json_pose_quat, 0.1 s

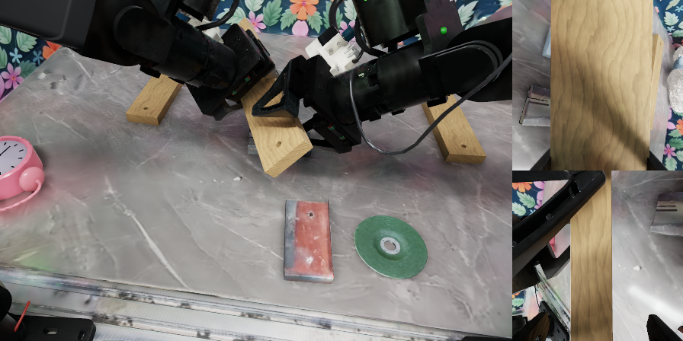R 250 4 136, 28 73 -62, 18 -68 -71, 72. L 328 38 136, 57 -51 -64, 18 -68 71, 62. Camera -104 28 419, 69 1 -73, 4 -100 2
{"right": {"position": [0.250, 0.004, 0.136], "rotation": [0.401, -0.900, -0.024, -0.168], "gripper": 0.072}, "left": {"position": [0.328, 0.038, 0.136], "rotation": [0.346, 0.883, 0.199, 0.246], "gripper": 0.062}}

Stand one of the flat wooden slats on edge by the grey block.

{"right": {"rotation": [0.402, -0.900, -0.025, -0.168]}, "left": {"position": [0.327, 0.039, 0.134], "rotation": [0.344, 0.885, 0.199, 0.243], "gripper": 0.021}}
